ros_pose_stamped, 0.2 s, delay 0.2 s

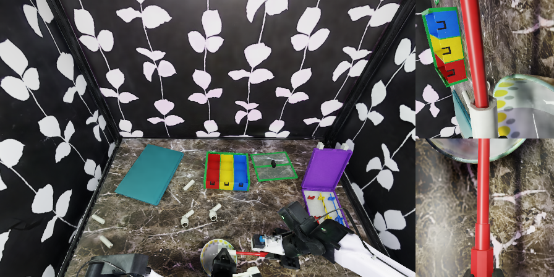R 141 -125 95, 1 48 -88, 100 -5 -1, 14. L 140 18 95, 86 -9 -50, -49 11 -87, 16. Camera -60 57 836, 70 2 -72, 2 -100 -1
right_pose: {position: {x: 0.1406, y: -0.1252, z: 0.0950}, orientation: {x: -0.702, y: -0.667, z: -0.175, w: 0.176}}
right_gripper: {position: 0.0138}
left_pose: {position: {x: 0.1398, y: 0.0180, z: 0.0951}, orientation: {x: -0.559, y: 0.659, z: -0.364, w: 0.346}}
left_gripper: {position: 0.0161}

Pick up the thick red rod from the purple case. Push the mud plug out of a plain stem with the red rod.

right_pose: {position: {x: 0.1395, y: -0.1134, z: 0.1026}, orientation: {x: -0.681, y: -0.678, z: -0.195, w: 0.194}}
right_gripper: {position: 0.0000}
left_pose: {position: {x: 0.1366, y: 0.0186, z: 0.0967}, orientation: {x: -0.561, y: 0.660, z: -0.370, w: 0.335}}
left_gripper: {position: 0.0118}
